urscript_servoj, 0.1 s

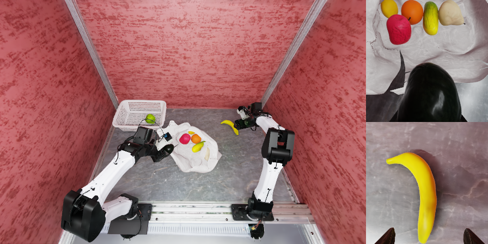R joints -9 124 98 -37 -14 -24, 520 -349 83, 47 16 -87, 31 -95 0, 68. L joints -18 67 50 -39 24 31, 259 144 173, 36 -55 -76, -84 -54 -1, 44. Camera -125 56 883, 64 -1 -77, 0 -100 1
servoj([-0.1600, 2.1575, 1.7028, -0.6437, -0.2486, -0.4143]) # right
rq_move(63) # right
servoj([-0.3179, 1.1637, 0.8807, -0.6825, 0.4266, 0.5476]) # left
rq_move(133) # left

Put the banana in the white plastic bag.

servoj([-0.1564, 2.1471, 1.5175, -0.3524, -0.2697, -0.3522]) # right
rq_move(66) # right
servoj([-0.4505, 1.2652, 0.8358, -0.4490, 0.2932, 0.3798]) # left
rq_move(255) # left
